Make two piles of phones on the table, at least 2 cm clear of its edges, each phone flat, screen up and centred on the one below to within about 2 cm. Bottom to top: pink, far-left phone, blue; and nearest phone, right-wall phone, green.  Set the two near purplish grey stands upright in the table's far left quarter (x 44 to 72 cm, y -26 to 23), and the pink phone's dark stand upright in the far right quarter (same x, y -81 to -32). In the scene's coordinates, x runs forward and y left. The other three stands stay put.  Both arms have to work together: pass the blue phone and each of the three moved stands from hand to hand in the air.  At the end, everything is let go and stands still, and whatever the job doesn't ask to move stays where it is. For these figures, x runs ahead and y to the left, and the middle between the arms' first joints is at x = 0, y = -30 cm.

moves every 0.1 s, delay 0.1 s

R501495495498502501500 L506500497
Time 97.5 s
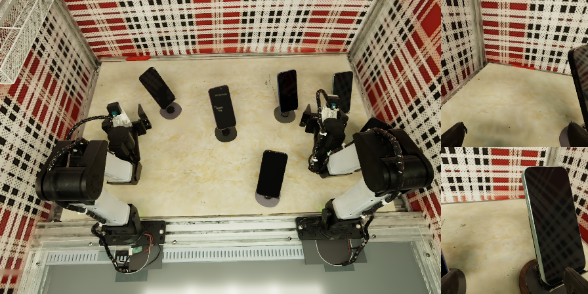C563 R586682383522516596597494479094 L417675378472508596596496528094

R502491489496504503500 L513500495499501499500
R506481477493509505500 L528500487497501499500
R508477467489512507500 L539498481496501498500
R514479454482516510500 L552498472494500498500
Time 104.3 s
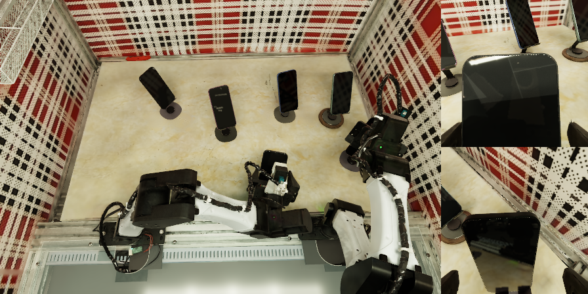C563 R614669345550561561578500437094 L538681325516524596598504483094

L500495501499501498460
L500500501499500500460
L499500500500500500460
L499500500500500500460
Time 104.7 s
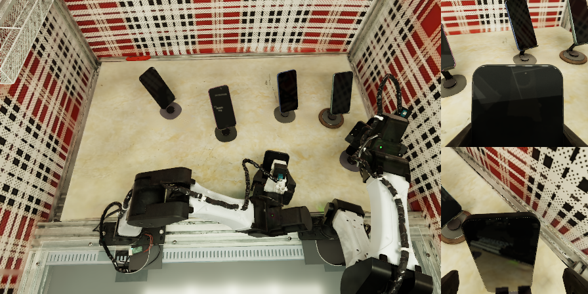C563 R614669345550561561578500437094 L538679325517525595598502482072

L499500501500500500460
L500490503
L500481505
L504461510499500501490
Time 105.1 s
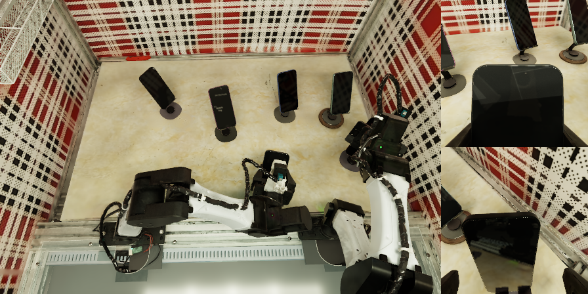C563 R614669345550561561578500437094 L537679326517525595598502482072

L508443515498500501490
L521439522493504503490
L529444527488507506490
L532472535482512511490
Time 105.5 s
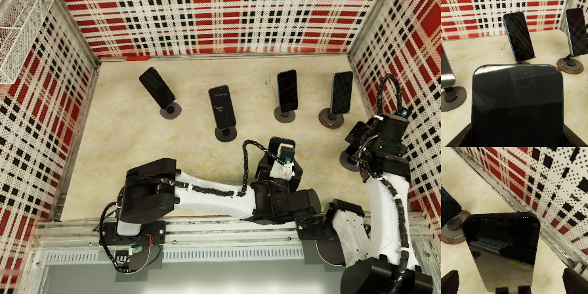C563 R614669345550561561578500437094 L541665331518530594598502481072

L533499540478517516490
L531536540475522520490
L531562536472526523490
L528575527470529522490
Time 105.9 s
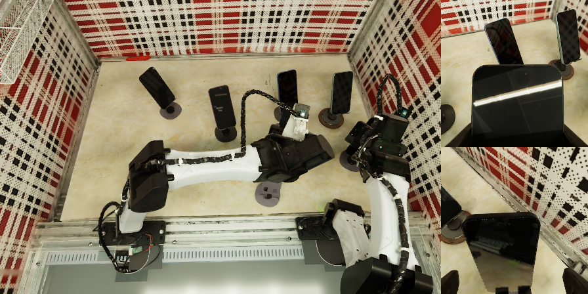C563 R614669345550561561578500437094 L548659348524550583595504470072

L528573519469530518490
L525567513470529514490
L523563510471529511490
L519561503477524508490
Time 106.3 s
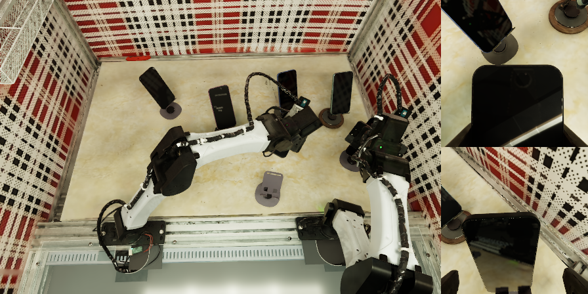C563 R614669345550561561578500437094 L552681359528578557585508447072

L514561497483519505490
L512549491490513502490
L513537492495509499490
L515523493498506497490
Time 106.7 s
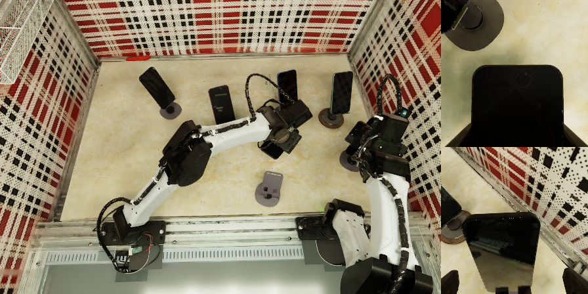C563 R614669345550561561578500437094 L551697361528589537576504435072

L515514497500504496490
L515510498501503497490
L513510498501502497490
L512510498
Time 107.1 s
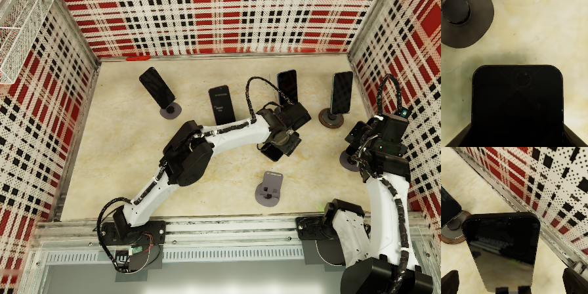C563 R614669345550561561578500437094 L552700361529589536574502433072

L512510498
L510510497
L507507497
L504502499
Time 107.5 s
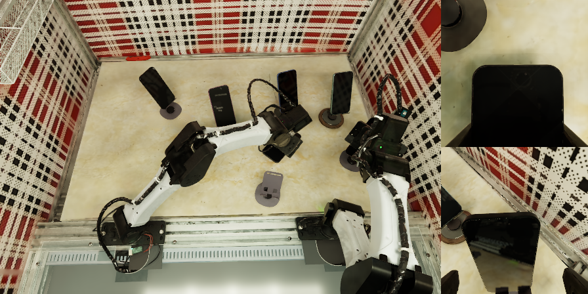C563 R614669345550561561578500437094 L554702360531588536574501432072

L502498501
L500497502
L500497502
L499498501
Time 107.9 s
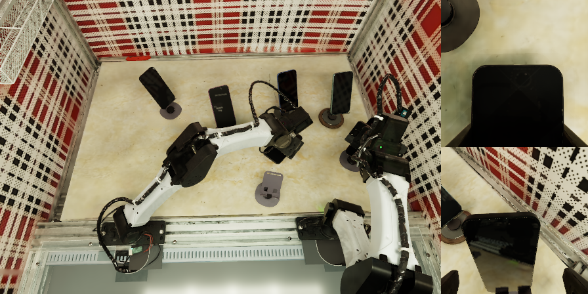C563 R614669345550561561578500437094 L555703360532588536573501432072

L499498501
L499498501
L499498501
L499498501
L500498500
hold
L498506499
L496513499
L495516498
L496514498
L501503501
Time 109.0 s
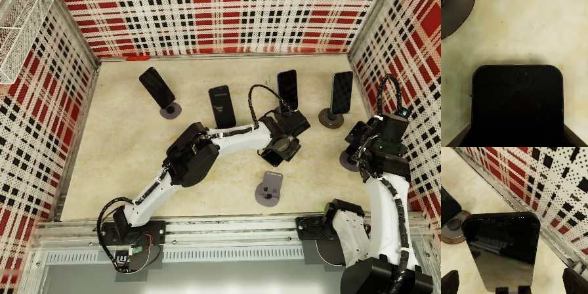C563 R614669345550561561578500437094 L553707359531589535573501432072

hold
hold
hold
L499500499501500500523
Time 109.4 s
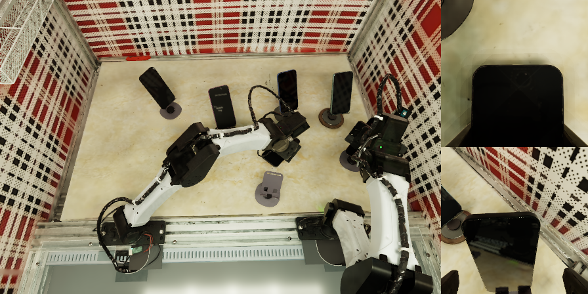C563 R614669345550561561578500437094 L554708359532588535573501432072

L498500499500500500523
L497500499500500500520
L496501498
L496501497
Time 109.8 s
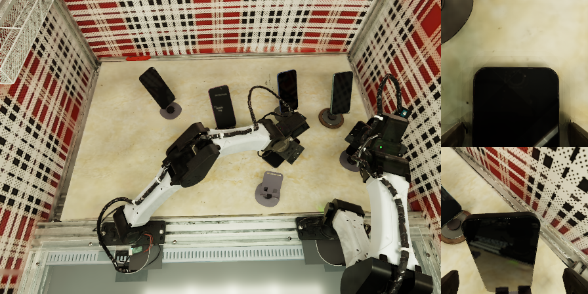C563 R614669345550561561578500437094 L555708360533587536573501432093

L496501498
L495492497
L494483495
L489466494500497502500
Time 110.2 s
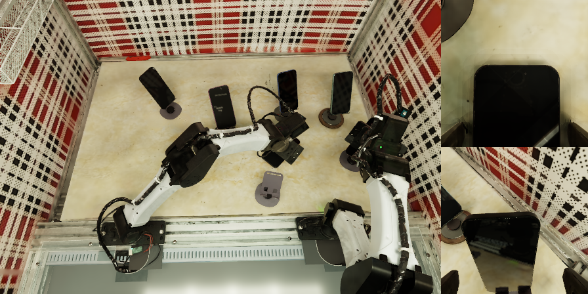C563 R614669345550561561578500437094 L554708359533587536573501431093

L486450495501495500500
L477444502505485499500
L470445508508477499500
L460453512510470499500
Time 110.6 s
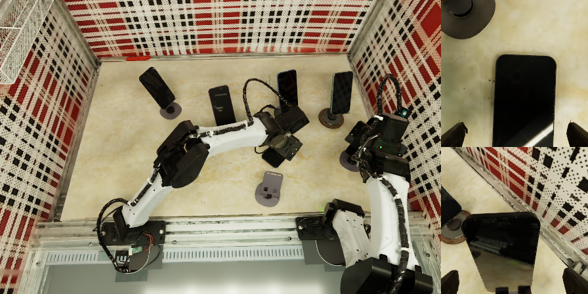C563 R614669345550561561578500437094 L549695358530587539577502436093

L452462514510465501500
L446468516511462501500
L444467518513460500500
L441466518515460499500
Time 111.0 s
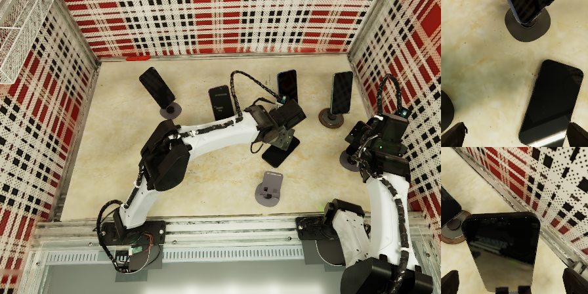C563 R614669345550561561578500437094 L536683361516583553593506463093

L439464518516460498500
L438464519517460498500
L437466519518461498500
L439472520517465499500
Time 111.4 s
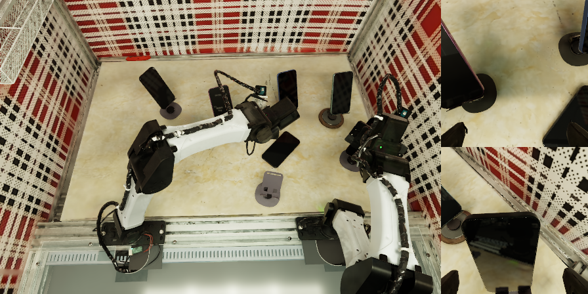C563 R614669345550561561578500437094 L522674364496576565600506498093

L442477519515468499500
L453489523512476500500
L461499527510482501500
L472507526507489502500
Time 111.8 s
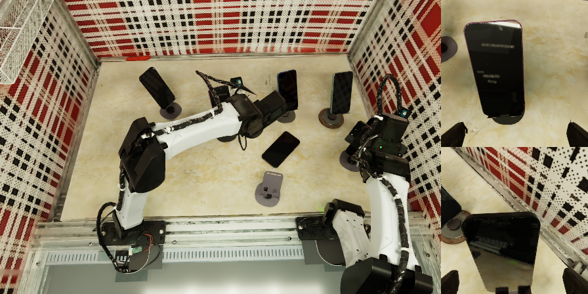C563 R614669345550561561578500437094 L507669369479569570596503527093

L483507524506494502500
L493501516506497501500
L498498510506498501500
L498497507505499502500
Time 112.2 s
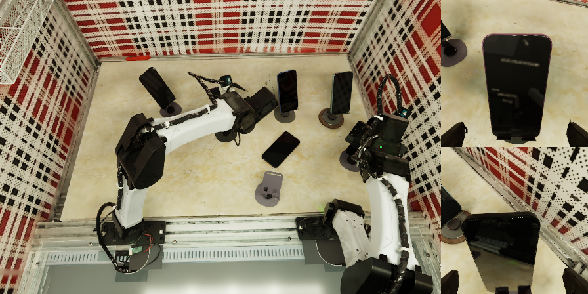C563 R614669345550561561578500437094 L502672374475567570594501533093

L497497506504499503500
L496496505503499503500
L496496505503499503500
L496496504503499503500
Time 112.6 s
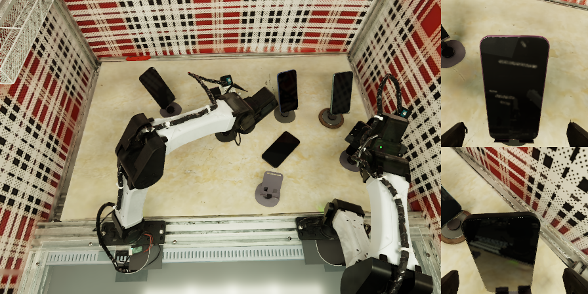C563 R614669345550561561578500437094 L502672375475566571594501533093

L497497503502499502500
L498499502
hold
hold
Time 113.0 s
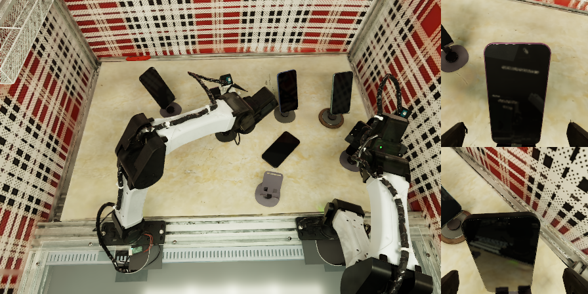C563 R614669345550561561578500437094 L501671376473564572594502534093

hold
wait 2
R499503503503498498500 L500502506496500499500
R499506505506496495500 L498503513492501498500
R499509509509495493500 L497508519490501497500
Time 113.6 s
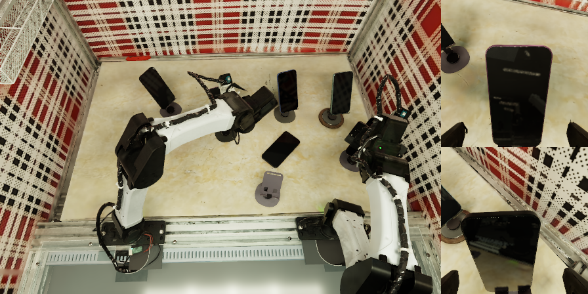C563 R613670345550561562578499437094 L500670377473564572594502534093

R501505514511494491500 L498518521487503497500
R503498517510496493500 L501525513488504498500
R505492518509497494500 L506525507490505499500
R506489517508498496500 L509520502493504498500
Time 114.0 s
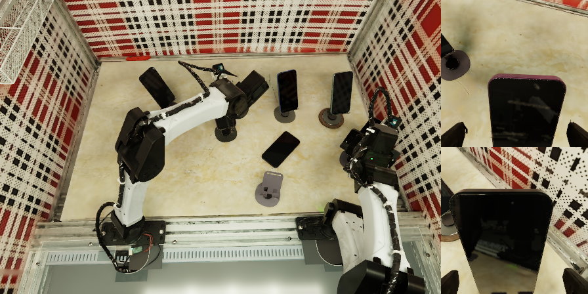C563 R613676346551556566580498440094 L496671384472569567593502536093

R506493515506498497500 L510517502495504497500
R505497512504499498500 L509516503496503497500
R505498511504499498500 L507518504496502498500
R504498511504499499500 L505520504496502498500
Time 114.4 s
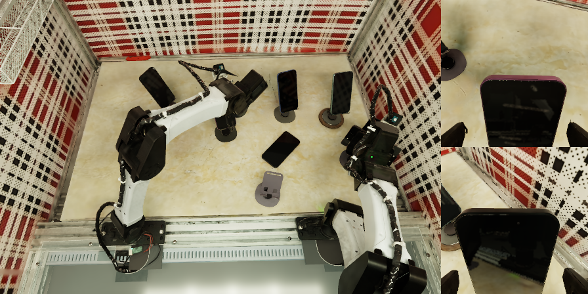C563 R615676349551553568581498441094 L497673385474570566594502534093

R505498511504499499500 L505521504496502499500
R505497511504499499500 L505521504496502498500
R505498511503499499500 L505522503496502499500
R503497509503499498500 L505522501495502499500
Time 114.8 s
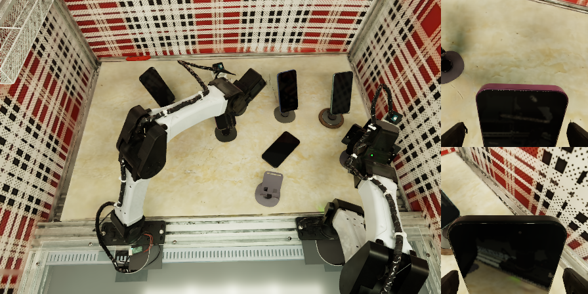C563 R616677351551553568581499441094 L496674387474570567594501534093

R502495507503499498500 L506521499495502499500
R501494506504499498500 L506519498495502499500
R501494505503499499500 L506517497496502499500
R501495505503499499500 L505517497496502499500
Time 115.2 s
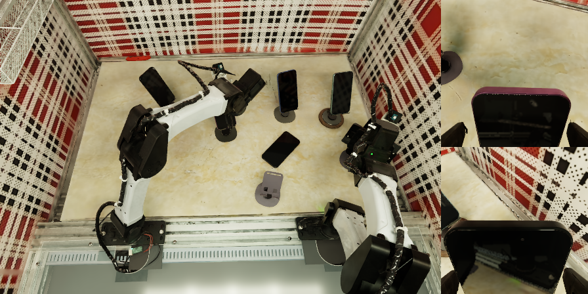C563 R617677352551553568581498441094 L496675388474570567594502534093

R501495504503499499500 L505517497495502499500
R501495504503499499460 L504515497496502500460
R501497502502500499460 L503510498497501500460
R500499501501500500460 L502504499499501500460
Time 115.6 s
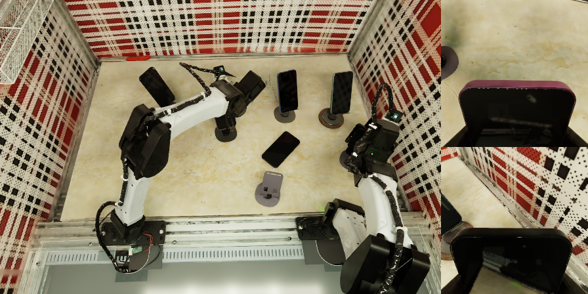C563 R617676353551551570581499442073 L497678388475572565594502533073

R500499501501500500460 L502504498499501499460
R500499501500500500460 L501504498499501499460
R500499501500500500460 L501504498499500499460
R500490501 L500494500
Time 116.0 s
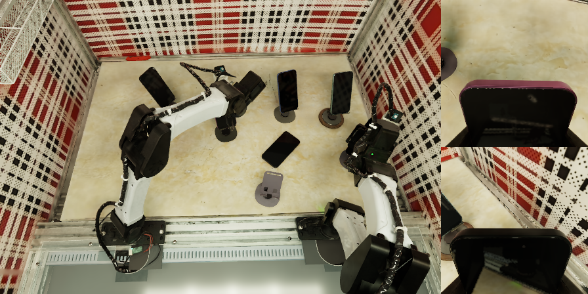C563 R617676353551551570581499442071 L497678388476571566595502532071

R500481501 L498485502
R499467501 L497471505498500499490
R498453502 L496457508
R492458503498500503490 L494456502498501499490
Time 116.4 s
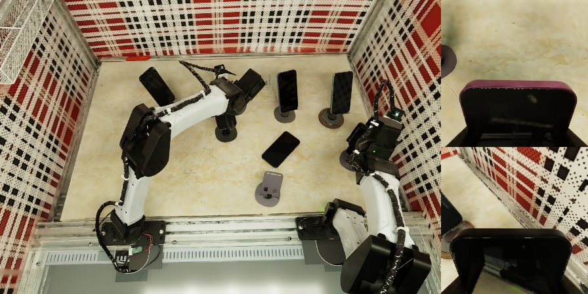C563 R617673353550552569581499442071 L498677388477575563595503532071

R485470502495501506490 L491461493496502500490
R472495502488502512490 L486481474490504500490
R464512501482503516490 L484490461486506499490
R455524500477505520490 L482496446482508496490
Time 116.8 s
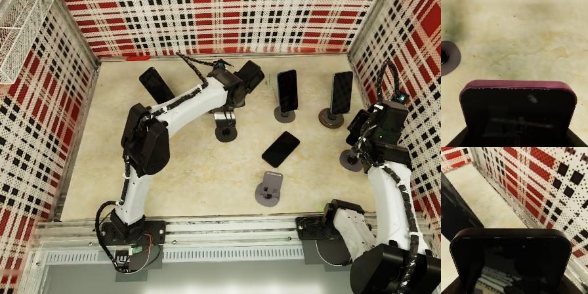C563 R610664356544557569583501445071 L496676384478581555596506529071

R451525498475507521490 L481497436480509494490
R447526496474509521490 L483499431479510492490
R446523494475511520490 L485503430478510491490
R443524492474512519490 L487509430478510491490
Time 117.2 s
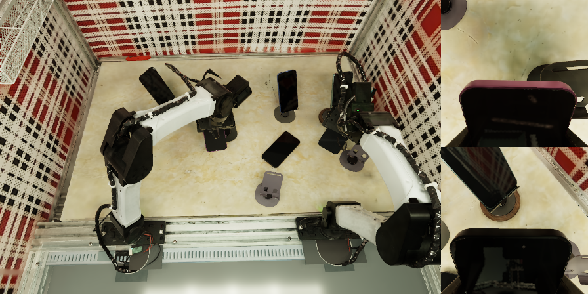C563 R592673361529581550584504446071 L489683364484593533597509520071

R441525490473512519490 L489513430477511491490
R439525489472511519490 L491514436479510492490
R439525488472511518490 L494512444482509491490
R444523486473510516490 L499516461488507492490
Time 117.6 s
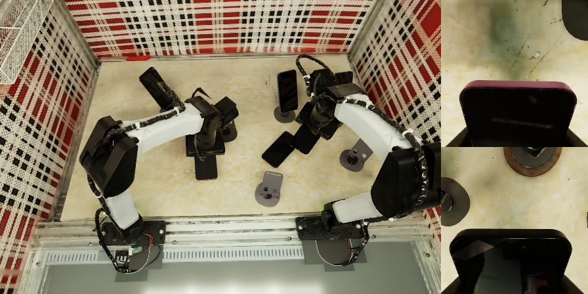C563 R572682363514595527580505440071 L483693342491599506599509510071

R450522484475509514490 L502521475493506493490
R466525482480508510490 L505518490499504494490
R479530480484507507490 L507513499502503495490
R490527481488505503490 L508503504504502496490
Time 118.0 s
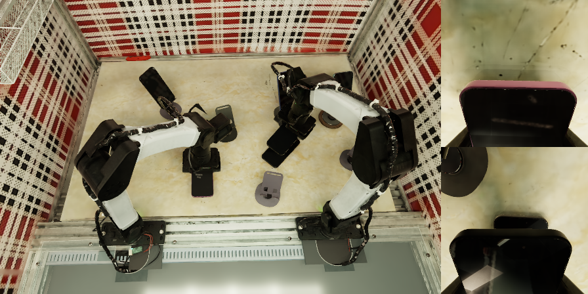C563 R556691364501600509575505434071 L481702332495600495600505505071

R496525483491503501490 L507497505503502497490
R499515485492502499490 L504495504503501499490
R501507486493501499490 L502494502
R501502486493501498490 L500494501
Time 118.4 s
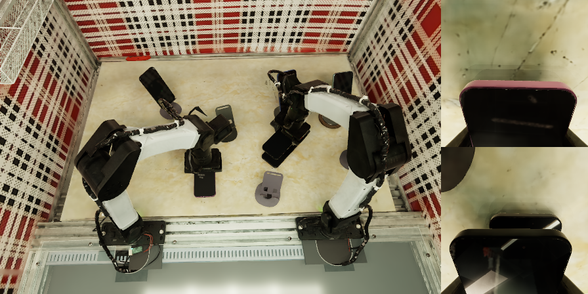C563 R554698364498600506573505432071 L483704333499600497600502505071

R502502484493500498490 L500494501
R503502483492500498490 L499495501
R503502482492500498490 L499495502
R503502483492500498490 L500495503
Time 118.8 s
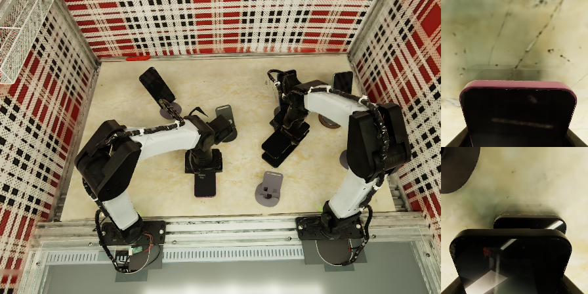C563 R554698364498600507573506432071 L484704333499600497600502504071

R503502484493500498490 L500495503
R504501487494500498490 L501495503
R503501491496500498490 L502495503
R502500495 L503495503
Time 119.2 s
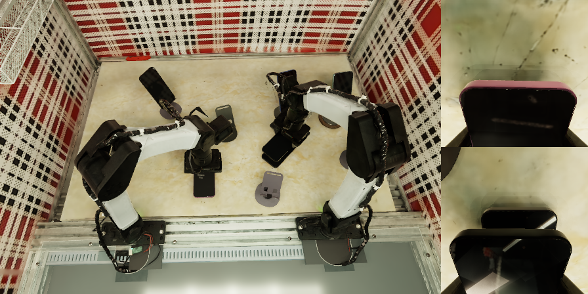C563 R554698361499600502573502432071 L483703333497600498600503504071

R501500498 L502496502
L501497501
L501498500
hold
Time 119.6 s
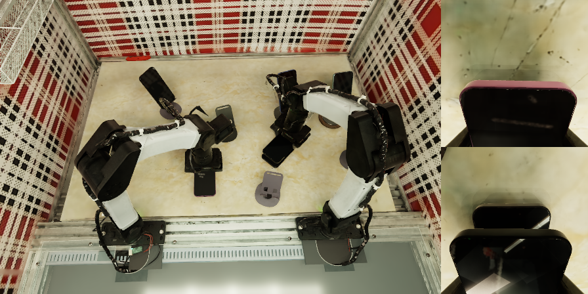C563 R554699360500600500573500432071 L483703333497600498600503504071

hold
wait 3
R501508501500499501490 L499508501
R501516501 L499516502
R501519501 L498519502500500501490
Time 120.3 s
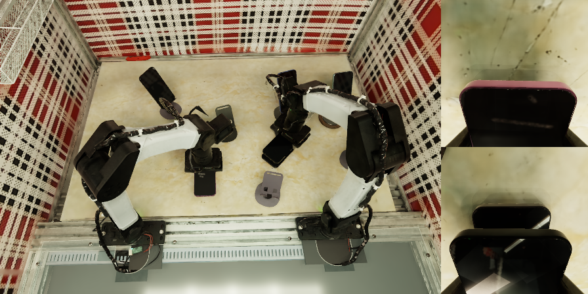C563 R554699359500600499573499432071 L484702333498600499600502504071

R501518502500498501490 L496523501
R499510505501498502490 L494521498499499503490
R499504506502498502490 L493520497498499504490
R499502504502498502490 L493517497498500504490
